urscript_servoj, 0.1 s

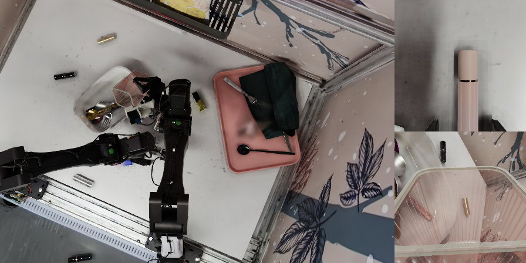R joints 20 122 90 -7 -54 -95, 452 4 154, 14 91 -38, 54 25 80, 67. L joints -52 123 84 -24 5 27, 293 -102 21, 20 -40 -89, -97 -19 -14, 46. Camera 321 -254 1115, 8 4 -100, 39 -92 0
servoj([0.3566, 2.1328, 1.5621, -0.1274, -0.9441, -1.6635]) # right
rq_move(62) # right
servoj([-0.9125, 2.1412, 1.4637, -0.4137, 0.0944, 0.4646]) # left
rq_move(121) # left

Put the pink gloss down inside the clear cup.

servoj([0.3550, 2.1297, 1.5716, -0.1447, -0.9446, -1.6711]) # right
rq_move(178) # right
servoj([-0.9116, 2.1401, 1.4587, -0.4099, 0.0917, 0.4645]) # left
